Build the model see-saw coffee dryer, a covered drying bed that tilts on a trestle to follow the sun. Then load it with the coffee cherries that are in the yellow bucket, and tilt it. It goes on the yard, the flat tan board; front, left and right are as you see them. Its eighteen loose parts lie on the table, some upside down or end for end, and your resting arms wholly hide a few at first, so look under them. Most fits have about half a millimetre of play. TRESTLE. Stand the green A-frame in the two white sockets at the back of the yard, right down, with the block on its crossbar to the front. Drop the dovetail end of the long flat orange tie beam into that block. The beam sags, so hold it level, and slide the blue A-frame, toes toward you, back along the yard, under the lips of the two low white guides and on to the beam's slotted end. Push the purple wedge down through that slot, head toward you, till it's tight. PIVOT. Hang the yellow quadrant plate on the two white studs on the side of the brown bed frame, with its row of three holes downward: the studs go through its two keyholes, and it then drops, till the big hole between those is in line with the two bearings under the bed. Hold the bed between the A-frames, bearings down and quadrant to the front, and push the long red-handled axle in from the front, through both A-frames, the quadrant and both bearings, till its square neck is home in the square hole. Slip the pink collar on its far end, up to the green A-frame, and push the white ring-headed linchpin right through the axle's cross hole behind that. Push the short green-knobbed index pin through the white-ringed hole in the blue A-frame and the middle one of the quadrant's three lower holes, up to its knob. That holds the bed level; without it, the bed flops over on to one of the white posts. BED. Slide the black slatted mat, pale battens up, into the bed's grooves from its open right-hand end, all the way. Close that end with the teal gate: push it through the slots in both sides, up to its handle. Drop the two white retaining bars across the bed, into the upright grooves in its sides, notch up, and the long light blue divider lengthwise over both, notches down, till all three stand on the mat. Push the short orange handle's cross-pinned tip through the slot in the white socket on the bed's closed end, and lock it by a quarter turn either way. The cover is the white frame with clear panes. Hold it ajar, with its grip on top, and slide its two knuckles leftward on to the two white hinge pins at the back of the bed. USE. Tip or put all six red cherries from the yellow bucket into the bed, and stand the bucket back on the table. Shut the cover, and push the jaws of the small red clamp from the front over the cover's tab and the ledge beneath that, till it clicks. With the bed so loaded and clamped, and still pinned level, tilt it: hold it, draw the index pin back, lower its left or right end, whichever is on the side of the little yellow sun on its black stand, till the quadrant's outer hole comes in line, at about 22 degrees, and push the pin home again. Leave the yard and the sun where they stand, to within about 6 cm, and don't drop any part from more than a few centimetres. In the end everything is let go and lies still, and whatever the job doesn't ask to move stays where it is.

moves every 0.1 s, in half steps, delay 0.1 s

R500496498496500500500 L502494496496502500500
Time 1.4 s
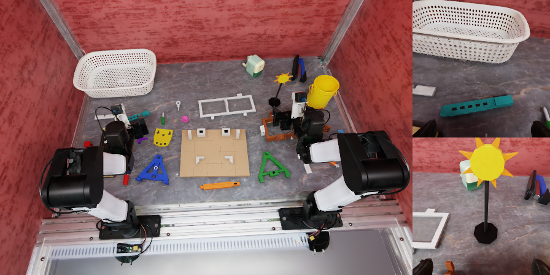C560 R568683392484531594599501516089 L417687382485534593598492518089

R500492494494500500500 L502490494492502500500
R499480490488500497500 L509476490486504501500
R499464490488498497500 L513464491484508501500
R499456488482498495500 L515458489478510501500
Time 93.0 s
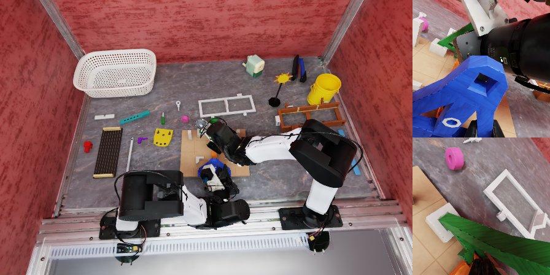C560 R499696372471560575561451563000 L508692334509514599585448499011

hold
R500500500
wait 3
R500504500
R500504500
R500504500
R500504500
R500506500
R500506500
R498506500
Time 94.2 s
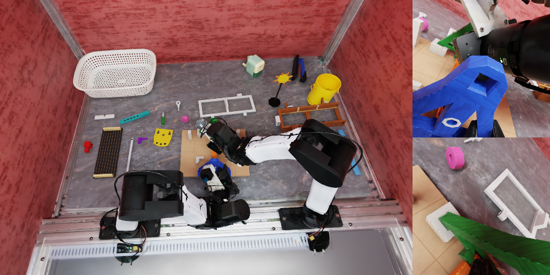C560 R499696372471560575560451563000 L508692334509514599585448499011

R500506498
R500506498
R500506498
R502506498
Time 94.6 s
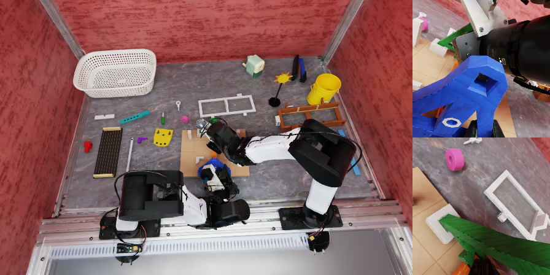C560 R498696372470559575561451562000 L508692334509514599585448499011

R502506498
R502508498
R502506498
R502506498
R502504496
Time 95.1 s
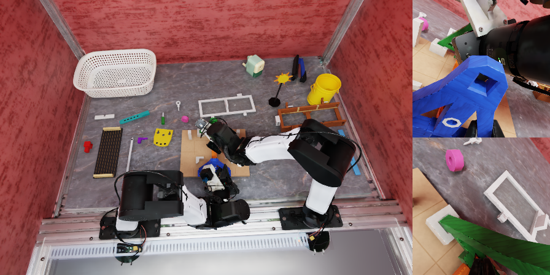C560 R498696372470559575561451562000 L508692334509514599585448499011

R502500496
R504500500
R504500504
R504500504
R504500504
R504500504
R504500504
R504500504
R504500502
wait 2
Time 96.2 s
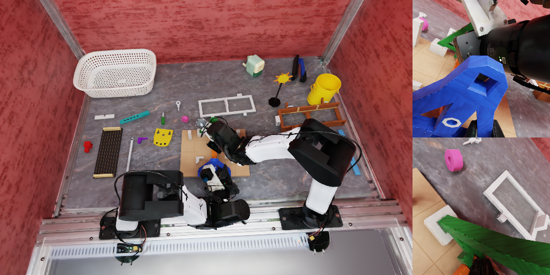C560 R498696373470559575561452563000 L508692334509514599585448499011

hold
hold
hold
hold
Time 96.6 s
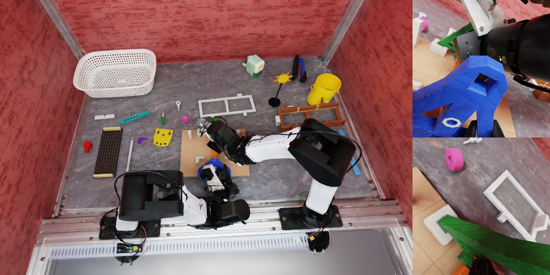C560 R498696373470559575561451563000 L508692334509514599585448499011

hold
R502502500
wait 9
R502504500
hold
hold
hold
R502504500
R502504500
R502504500
R500504500
R500504500 L502502504
L502504508
L501506512
L503510514
R500502498 L503512512
L503512512
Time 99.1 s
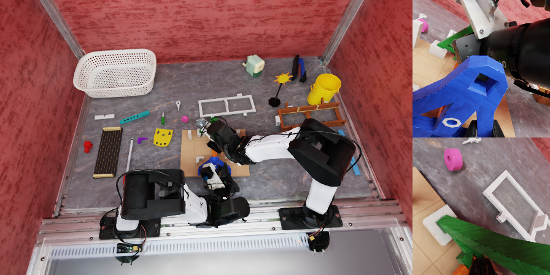C560 R498696373470559575561451563000 L508692336508514599585447500011

L504510508
L504510504
L504510500
L502510500
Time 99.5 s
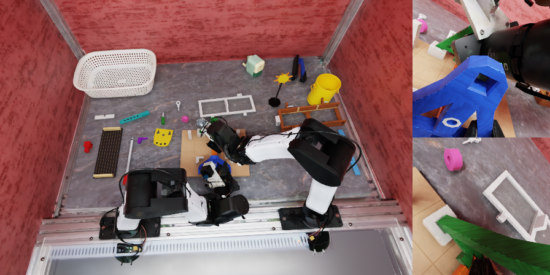C560 R498696373470559575561451563000 L508692337508513599585447500011

R502500498 L502510500
L502510500
L502510500
L500506500
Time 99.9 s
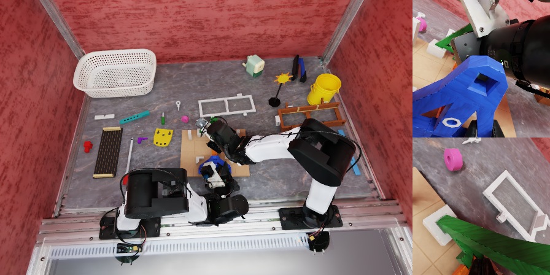C560 R498696373470559575561451563000 L508692337509514599585447500011

L500504500
R502500498
R502500498
R500498498
